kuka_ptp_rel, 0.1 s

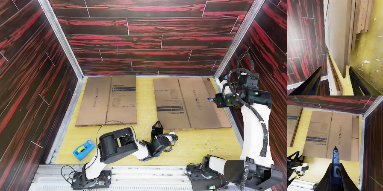R joints -21 69 83 -71 -15 -21, 275 -357 290, 57 6 -82, 9 -100 0, 18. L joints -73 122 50 43 -56 62, 261 -74 49, 93 -23 -28, -29 1 -96, 64. Camera -120 35 874, 61 -3 -79, -6 -100 -1

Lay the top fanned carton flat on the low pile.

R: GRIP(0.0)
L: PTP_REL {A1 0.23, A2 -1.36, A3 0.39, A4 -0.70, A5 -0.11, A6 0.56}
L: GRIP(65.3)
